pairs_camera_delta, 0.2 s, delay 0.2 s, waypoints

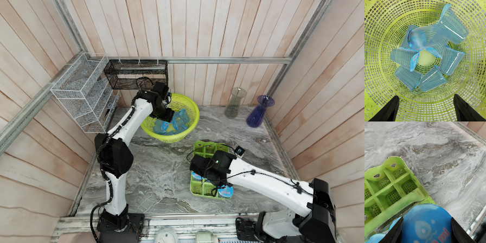R 202 208 639, 47 14 87, 70 54 -47, 57. L -96 -23 803, 14 29 95, 94 28 -22, 71. Camera 799, 0 -64 -77

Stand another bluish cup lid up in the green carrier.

R: position x=+0 y=+5 z=+10 rotation rx=+0.2 ry=-0.5 rz=+0.3 grip=-41 | L: position x=+8 y=-3 z=+23 rotation rx=+0.1 ry=+9.7 rz=+8.3 grip=-1
